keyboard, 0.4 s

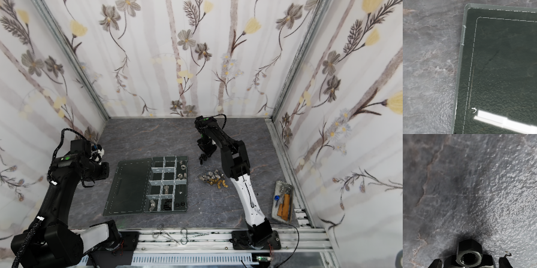R 27 855 566, 1 100 -2, 59 -2 -81, 42. L -441 725 366, -5 95 32, 99 0 16, 20. Camera 887, 0 77 64, 100 0 0

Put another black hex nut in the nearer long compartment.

R> f9 L> x1
